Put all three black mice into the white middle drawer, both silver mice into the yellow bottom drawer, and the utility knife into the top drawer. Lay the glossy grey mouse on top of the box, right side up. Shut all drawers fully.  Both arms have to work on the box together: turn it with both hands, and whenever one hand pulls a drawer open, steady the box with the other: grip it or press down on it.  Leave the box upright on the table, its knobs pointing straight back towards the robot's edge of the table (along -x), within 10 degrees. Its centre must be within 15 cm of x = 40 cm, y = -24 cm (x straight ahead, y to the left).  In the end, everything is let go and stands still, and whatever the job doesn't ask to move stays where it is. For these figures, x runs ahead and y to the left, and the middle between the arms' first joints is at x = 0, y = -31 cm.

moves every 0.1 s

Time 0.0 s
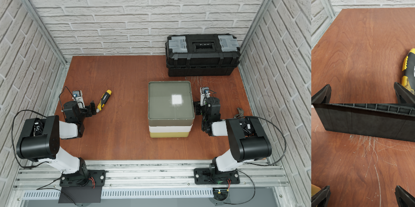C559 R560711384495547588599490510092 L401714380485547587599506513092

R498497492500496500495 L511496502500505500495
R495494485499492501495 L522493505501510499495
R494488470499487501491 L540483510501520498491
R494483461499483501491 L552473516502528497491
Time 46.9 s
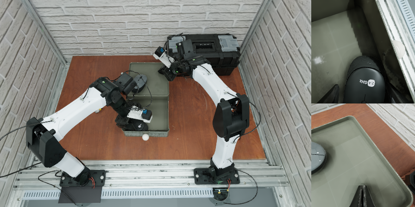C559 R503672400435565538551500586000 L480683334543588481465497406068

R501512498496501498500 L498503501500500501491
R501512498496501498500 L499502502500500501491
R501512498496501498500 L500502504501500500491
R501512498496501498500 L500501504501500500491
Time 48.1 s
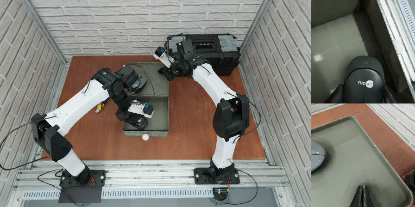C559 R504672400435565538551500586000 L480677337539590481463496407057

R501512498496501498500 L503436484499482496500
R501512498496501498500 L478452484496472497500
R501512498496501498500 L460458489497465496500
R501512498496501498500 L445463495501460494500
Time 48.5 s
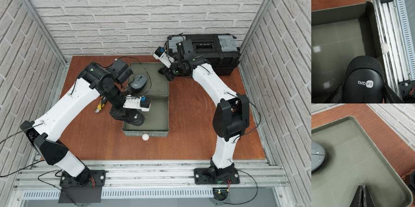C559 R504672400435565538551500586000 L474664335540591490485495401057

R501512498496500498500 L438471499502459494500
R501512498496500498500 L441488503502460494500
R501512498496501498500 L447501508502461494500
R501512498496501498500 L457519513503462494500
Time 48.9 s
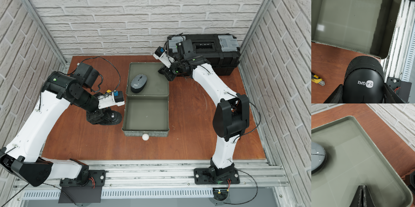C559 R504672400435565538551500586000 L451665334539592504527493404057

R501512498496501498500 L466527519506462494500
R501512498496501498500 L479536525509463493500
R501512498496501498500 L488540531511463493500
R501512498496501498500 L499543535513462493500
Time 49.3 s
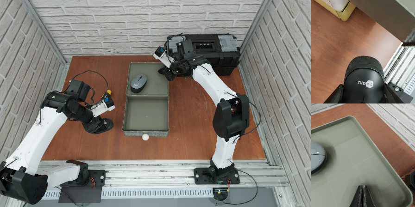C559 R504672400435565538551500586000 L440685334532594512558490419057

R501512498496501498500 L506543539515461494500
R501512498496500498500 L512539540516464493500
R501512498496500498500 L516534541517468492500
R501512498496501498500 L515523540518476491500
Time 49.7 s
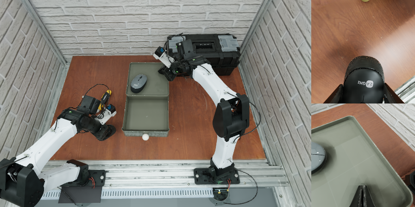C559 R504672400435565539551500586000 L440707336522595521579495439057

R501512498496501498500 L515516537517484490500
R501512498496501498500 L515512533516490490500
R501512498496501498500 L515511529514494491500
R501512498496501498500 L515507526513496491500
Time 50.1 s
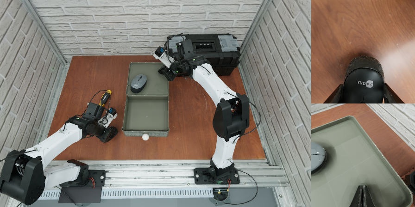C559 R504672400435565539551500586000 L439718338520594526584497446057

R501512498496501498500 L516502525513497491500
R501512498496501498500 L516496525513497491500
R501512498496500498500 L514495521511497492500
R501512498496500498500 L512496518509497493500
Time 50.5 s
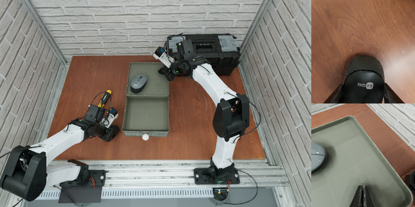C559 R504672400435565539551500586000 L441721341522592531584498446057

R501512498496501498500 L511499514507498493500
R501512498496501498500 L510499512506498494500
R501512498496501498500 L508499509504498495500
R501512498496501498500 L500500500500500500500
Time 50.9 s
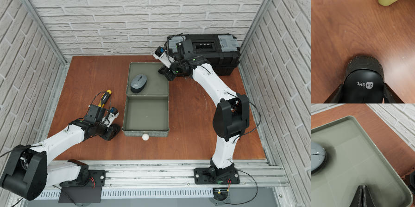C559 R504672400435565539551500586000 L442721343524591534584498446057

R501512498496501498500 L500500500500500500500
R501512498496501498500
R501512498496501498500
R501512498496500498500
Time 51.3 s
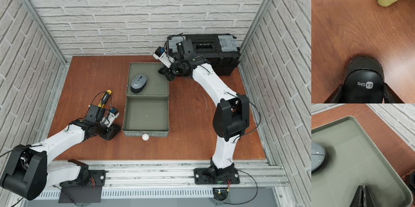C559 R504672400435565539551500586000 L442721343524591534584499445057

R501512498496500498500
R501512498496501498500
R501512498496501498500
R501512498496501498500
R501512498496501498500 L500499501500499499520
R501512498496501498500 L500499501500499499520
R501512498496501498500 L502497502501499498513
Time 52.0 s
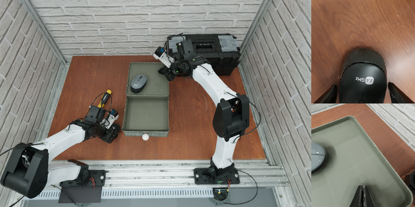C559 R504672400435565539551500586000 L440724341521593530584499445075

R501512498496500498500 L506491508504499497500
R501512498496500498500 L507490510505499496500
R501512498496501498500 L506490510505499496500
R501512498496501498500 L506478509505499496500
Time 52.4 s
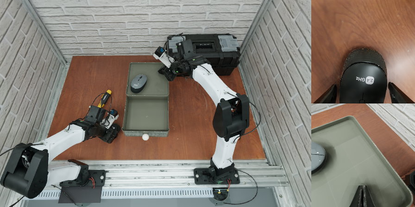C559 R504672400435565539551500586000 L440724341521593530584499445075

R501512498496501498500 L505467508504499497500
R501512498496501498500 L504449506503499498500
R501512498496501498500 L502438501
R501512498496501498500 L492447513497495500495
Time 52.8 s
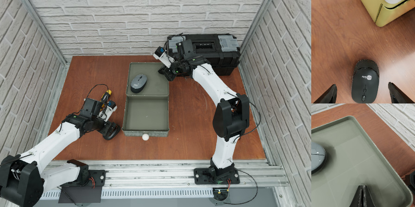C559 R504672400435565539551500586000 L442706347524589540585501447075

R501512498496501498500 L483461527494490502495
R501512498496500498500 L475485543492489502491
R501512498496500498500 L475498551492492502491
R501512498496501498500 L477506556495494501491
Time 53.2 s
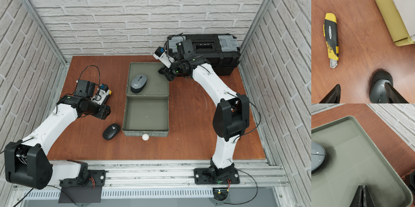C559 R504672400435565539551500586000 L434698362517591538591500459063

R501512498496501498500 L480507561497497500491
R501512498496501498500 L483511563499498499491
R501512498496501498500 L484515565501497499494
R501512498496501498500 L489518551502498498500
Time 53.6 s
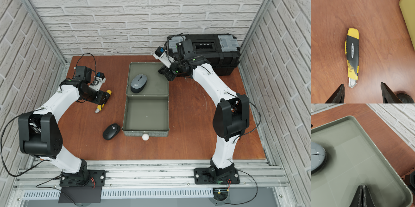C559 R504672400435565539551500586000 L426703381514592537594500466053

R501512498496500498500 L493520539502499498500
R501512498496500498500 L498513522
R501512498496501498500 L501506515
R501512498496501498500 L503501509
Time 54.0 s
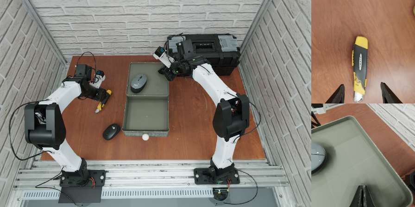C559 R504672400435565539551500586000 L424707387513592538594500467053

R501512498496501498500 L503500508
R501512498496501498500 L503501506
R501512498496501498500 L503501506
R501512498496501498500 L502501505
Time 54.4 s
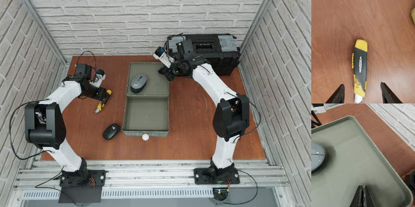C559 R504672400435565539551500586000 L425707388514591539594499466053

R501512498496500498500 L501502503
R501512498496500498500
R501512498496501498500
R501512498496501498500
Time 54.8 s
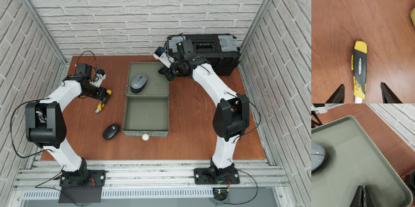C559 R504672400435565539551500586000 L425707389515591538594499466053

R501512498496501498500
R501512498496501498500
R501512498496501498500 L497511500
R501512498496501498500 L495522500500502500500
R501512498496500498500 L493534499
R501512498496500498500 L493543495498503500500
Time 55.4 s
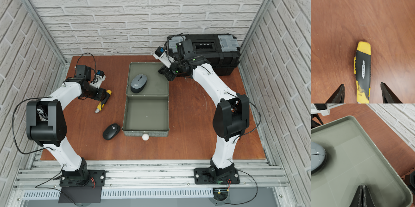C559 R504672400435565539551500586000 L423712390516591539594499465053

R501512498496501498500 L497541495499503500500
R501512498496501498500 L499533497
R501512498496501498500 L501523499
R501512498496501498500 L501517500
